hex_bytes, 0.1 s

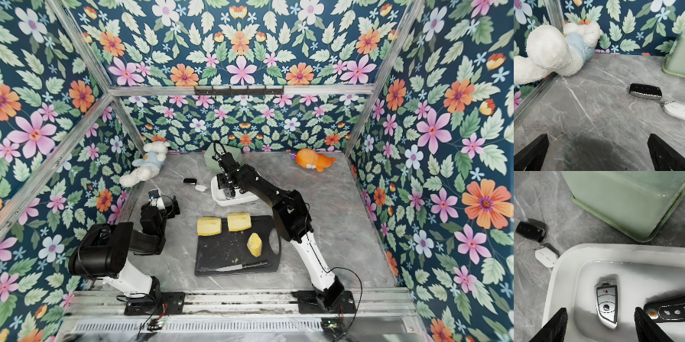R -145 790 580, -35 81 47, 92 20 33, 63. L -419 802 488, -22 27 94, 97 7 21, 93. Camera 889, 0 78 63, 100 1 0

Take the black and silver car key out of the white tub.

8047FD7FE800800800552800800800800800800000
